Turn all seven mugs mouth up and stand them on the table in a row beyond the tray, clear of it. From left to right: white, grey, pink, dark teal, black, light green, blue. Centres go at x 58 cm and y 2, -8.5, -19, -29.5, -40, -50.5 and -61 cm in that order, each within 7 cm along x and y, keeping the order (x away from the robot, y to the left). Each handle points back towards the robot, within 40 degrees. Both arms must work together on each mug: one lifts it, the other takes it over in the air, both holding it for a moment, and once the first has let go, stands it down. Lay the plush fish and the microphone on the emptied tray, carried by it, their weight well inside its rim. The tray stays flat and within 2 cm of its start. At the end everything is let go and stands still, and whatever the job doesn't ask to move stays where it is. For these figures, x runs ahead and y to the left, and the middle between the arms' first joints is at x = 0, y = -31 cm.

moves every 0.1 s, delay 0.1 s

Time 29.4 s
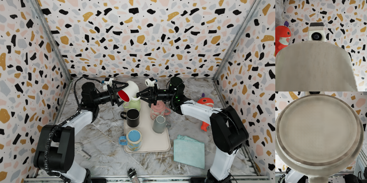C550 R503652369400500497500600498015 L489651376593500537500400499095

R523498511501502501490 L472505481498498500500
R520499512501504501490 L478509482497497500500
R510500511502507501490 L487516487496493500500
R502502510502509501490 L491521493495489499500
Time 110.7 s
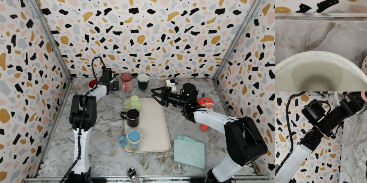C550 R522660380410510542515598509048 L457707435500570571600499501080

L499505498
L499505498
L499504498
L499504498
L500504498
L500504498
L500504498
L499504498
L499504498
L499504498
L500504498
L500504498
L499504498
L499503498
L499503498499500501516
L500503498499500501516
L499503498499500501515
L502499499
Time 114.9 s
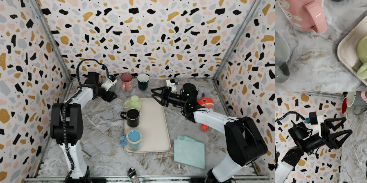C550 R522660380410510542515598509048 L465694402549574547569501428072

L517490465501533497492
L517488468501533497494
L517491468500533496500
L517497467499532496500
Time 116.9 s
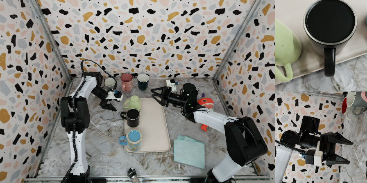C550 R522660380410510542515598509048 L475692379566574486473505404064

L504499488492501497500
L504499488492501497500
L504499489492501497500
L504498492494500497500
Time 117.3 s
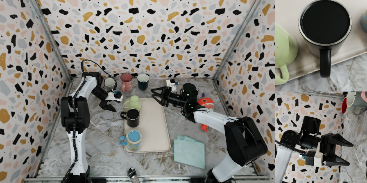C550 R522660380410510542515598509048 L475693378566573482472502404064

L504497494496500498500
L503496497
L502497499
hold
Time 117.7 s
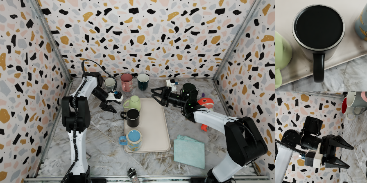C550 R522660380410510542515598509048 L476692376567572480472499404064

hold
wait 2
L505509499
L510516498502501500500
L514524496
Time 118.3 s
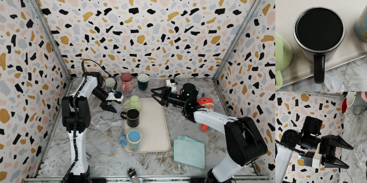C550 R522660380410510542515598509048 L477693376567571479471499404064

L516525496
L514521500504499501500
L511516503505498500500
L508512505505498500500
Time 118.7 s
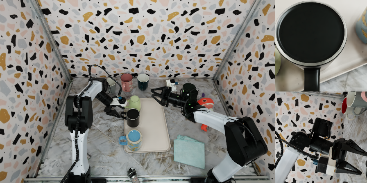C550 R522660380410510542515598509048 L481702373566571476469496405064

L505505505505498500500
L504503504505498500500
L504504502504499500500
L504504500503499500500
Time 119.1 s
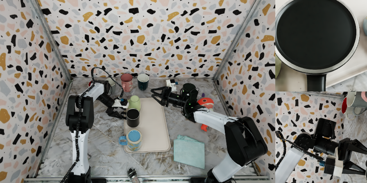C550 R522660380410510542515598509048 L483705373566572478470498405064

L505503501503499500500
L505504500
L504505500
L503502500
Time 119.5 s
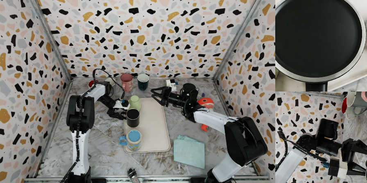C550 R522660380410510542515598509048 L485708373566572478470499405064

hold
hold
hold
hold
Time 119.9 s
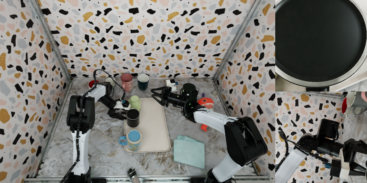C550 R522660380410510542515598509048 L485708373566572479470499405064

L500497500
L500495501502499500460
L500494502502500499460
L500495502502500500460
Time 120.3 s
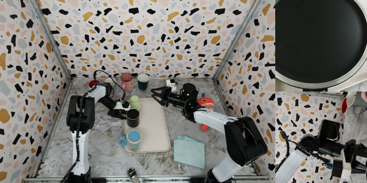C550 R522660380410510542515598509048 L485709373566572480471500404024

L500497501501500500476
L500499500501500500486
L500499500501500500486
L500499500501500500486
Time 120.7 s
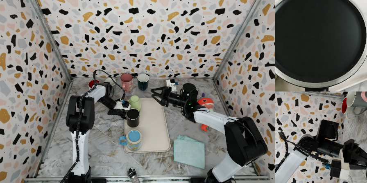C550 R522660380410510542515598509048 L485708373567572480471500404015

hold
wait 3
R501501498500502501500 L500487501
R502501496500503502500 L500475501
R503501494499505503500 L500461500
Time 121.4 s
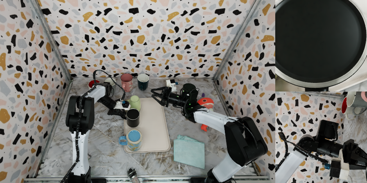C550 R523661379410510542515599508048 L485708373566573480471500404015

R504498495500506504500 L501447501
R502496495500506504500 L502442499
R502496493500507505500 L503441496495497497490
R503497491500509506500 L503444491490494497490
